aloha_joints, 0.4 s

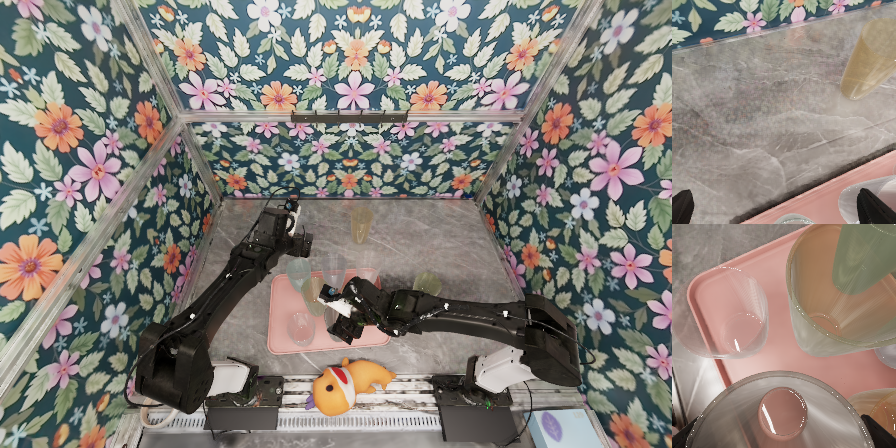R joints 66 86 55 -19 -1 -1, 163 58 135, 23 59 -78, 92 -39 -2, 82. L joints -18 76 59 -22 1 -1, 379 182 221, 73 -23 -64, -31 -95 0, 93. Camera -119 63 888, 63 0 -78, -1 -100 0
[-0.306, 1.333, 1.036, -0.381, 0.010, -0.013, 1.00, 1.149, 1.509, 0.961, -0.331, -0.025, -0.013, 0.88]

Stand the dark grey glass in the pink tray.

[-0.354, 1.420, 1.083, -0.342, 0.001, -0.020, 1.00, 1.150, 1.509, 0.961, -0.330, -0.025, -0.014, 1.00]
